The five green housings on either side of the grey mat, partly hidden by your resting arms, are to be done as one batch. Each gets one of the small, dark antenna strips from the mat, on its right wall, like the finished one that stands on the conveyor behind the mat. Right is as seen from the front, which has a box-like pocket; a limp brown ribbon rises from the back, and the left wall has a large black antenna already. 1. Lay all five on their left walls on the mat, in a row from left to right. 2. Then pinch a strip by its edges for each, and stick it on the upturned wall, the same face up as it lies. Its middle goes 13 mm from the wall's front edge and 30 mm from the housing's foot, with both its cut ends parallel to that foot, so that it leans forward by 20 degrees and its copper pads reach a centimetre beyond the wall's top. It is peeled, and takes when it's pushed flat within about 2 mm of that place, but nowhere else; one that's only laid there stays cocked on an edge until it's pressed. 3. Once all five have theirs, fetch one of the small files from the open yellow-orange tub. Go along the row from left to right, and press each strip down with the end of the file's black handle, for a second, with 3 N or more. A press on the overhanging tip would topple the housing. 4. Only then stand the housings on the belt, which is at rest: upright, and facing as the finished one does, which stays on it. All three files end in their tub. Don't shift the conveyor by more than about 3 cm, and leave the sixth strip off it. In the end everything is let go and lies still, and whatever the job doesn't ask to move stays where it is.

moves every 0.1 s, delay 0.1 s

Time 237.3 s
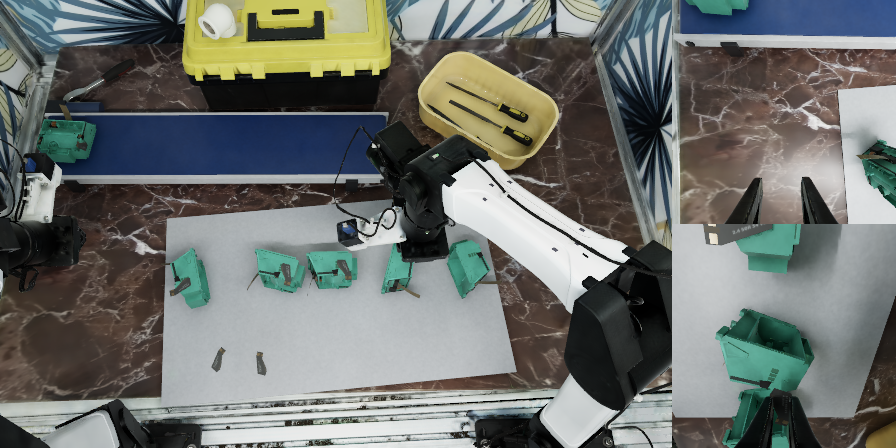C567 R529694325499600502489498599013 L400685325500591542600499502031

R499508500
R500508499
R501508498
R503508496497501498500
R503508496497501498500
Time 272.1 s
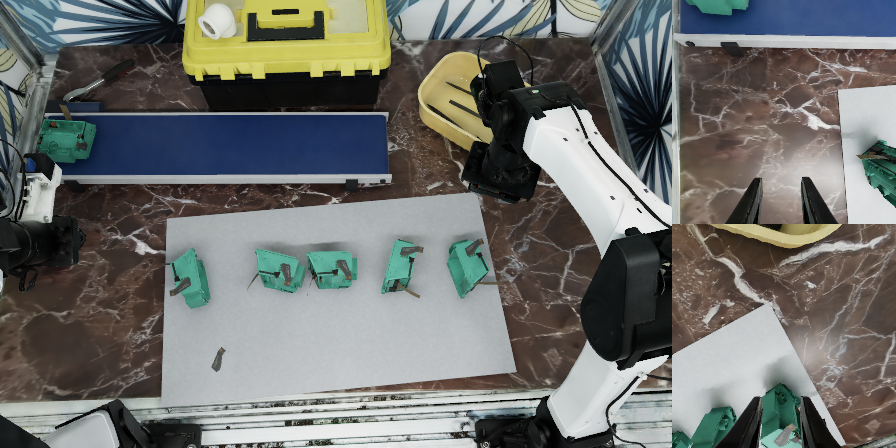C567 R560691347511599506594492467029 L400685325499591542600499502031

R516510528496468493500
R516510528496468493500
R516511529496468493500
R516511529496468492500
R515511528496468493500
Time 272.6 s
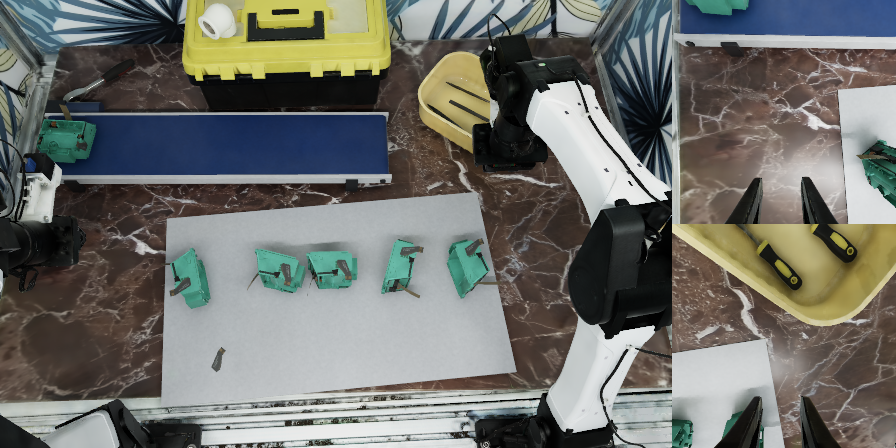C567 R566691359515598511599485502029 L400685325499591542600499502031

R515511528496468493500
R515512528496469493500
R514512529496469493500
R513513528496469493500
R513514528496469494500
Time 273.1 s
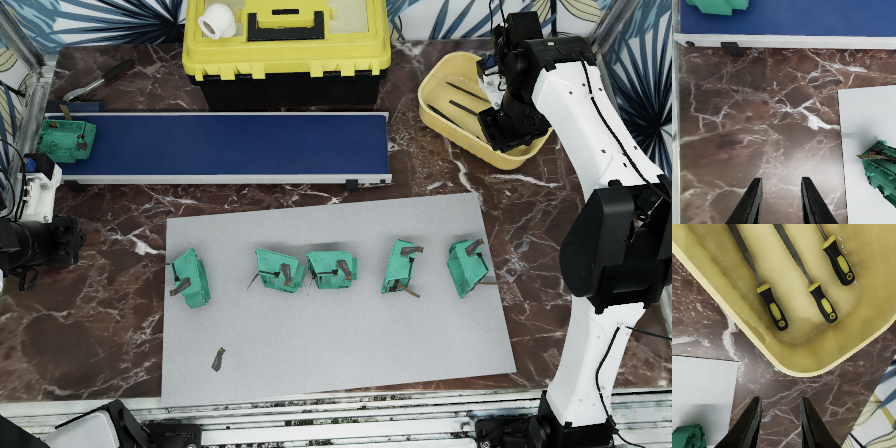C567 R571690372518597517589476539029 L400685325499591542600499502031

R514514527496470494500
R514514528497471494500
R513515527496473494500
R510515524496475495500
R508515521496479496500
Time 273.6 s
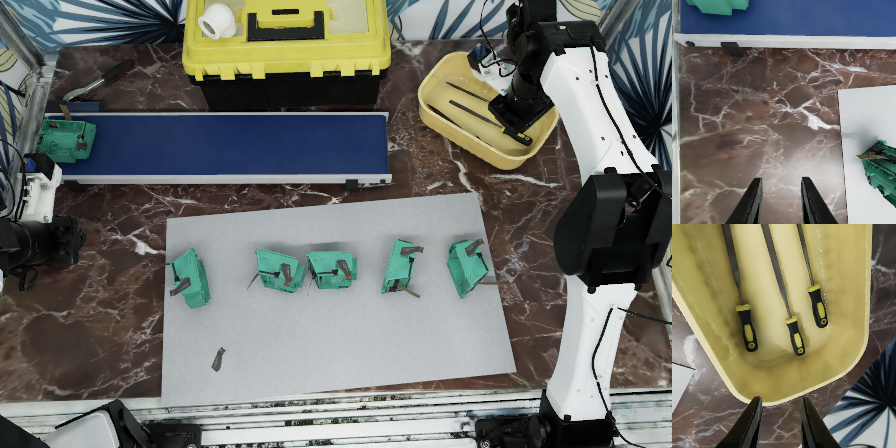C567 R576690382518596523572471563029 L400685325499591542600499502031

R506516515496483497500
R505516512496486498500
R504517510497488499500
R503517510497490499500
R503517510497491499500
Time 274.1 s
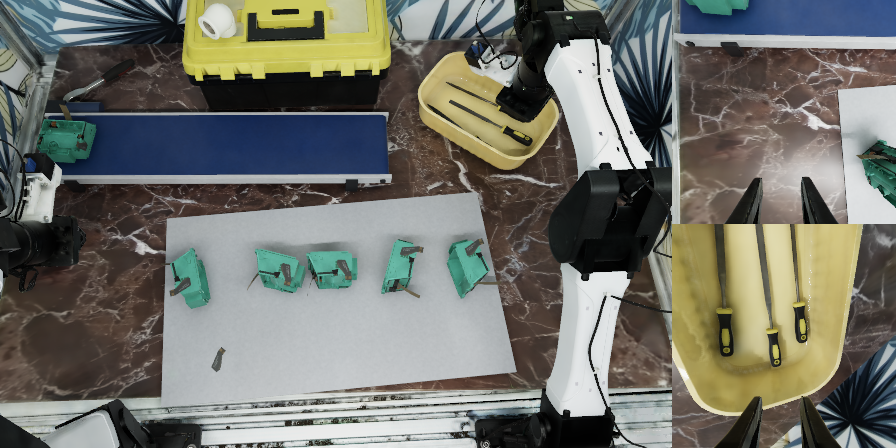C567 R579690387519595526558468575029 L400685325499591542600499502031

R503517512498492500500
R502517510497493500500
R502518506497495500500
R500518503497496501500
R499518501497497501500
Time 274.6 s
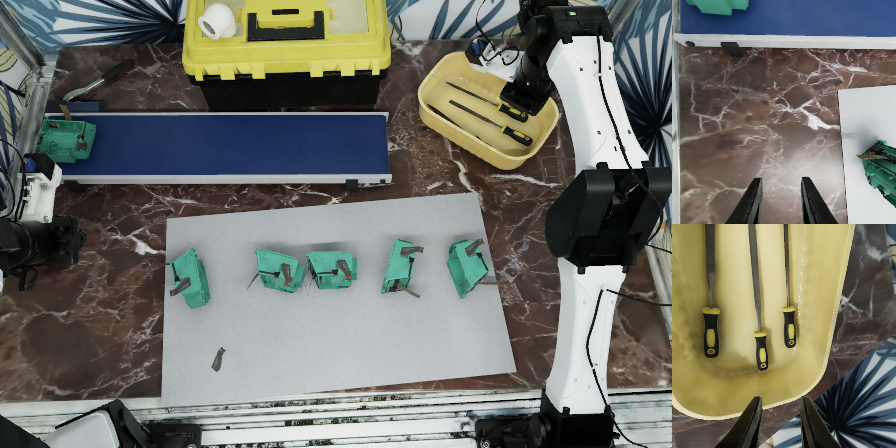C567 R580689391519594528552466578029 L400685325499591542600499502031

R499518501497498501500
R499517501497498501500
R499516501497499502500
R499515500497499502500
R499510500
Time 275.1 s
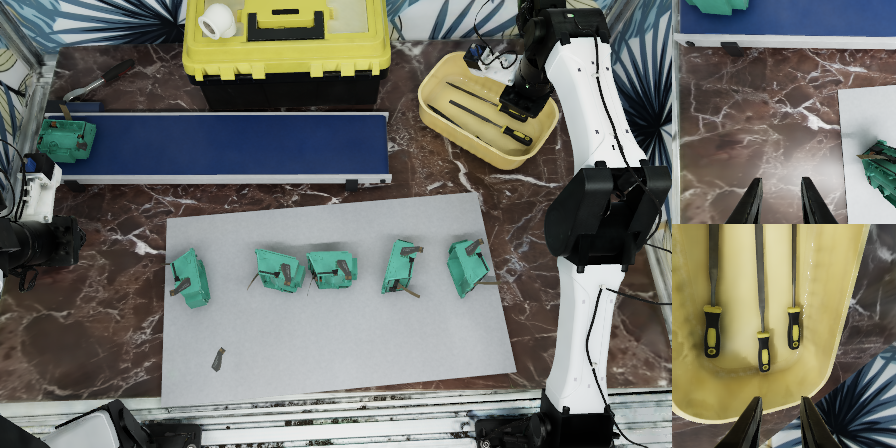C567 R580693390518595525551469580029 L400685325499591542600499502031

R498503501
R498498501
R499498501
R499498501
R499498501
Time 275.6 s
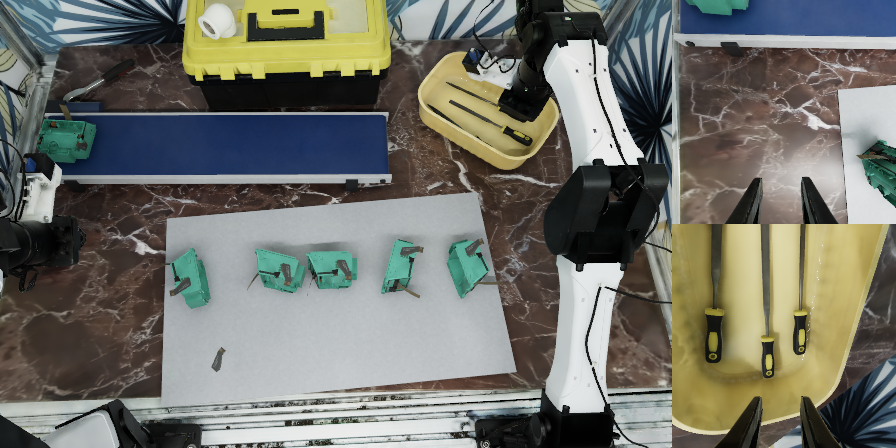C567 R580694390517596524551470581029 L400685325499591542600499502031

hold
hold
R500498501
R500498501
R500498501
R500498501
R500498501
R500498501
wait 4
